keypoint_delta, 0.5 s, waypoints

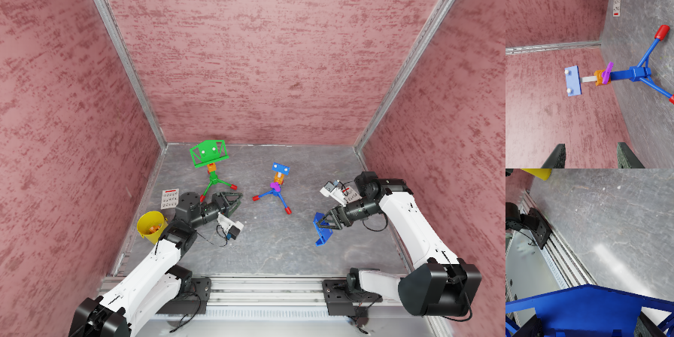R 258 644 295, -74 67 -4, 56 64 53, 71. L -35 629 367, 82 18 55, -18 98 -6, 42. Camera 863, 2 78 63, 100 -3 0

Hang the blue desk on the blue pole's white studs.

R444466493495465531427417501 L489479491529499445517492470
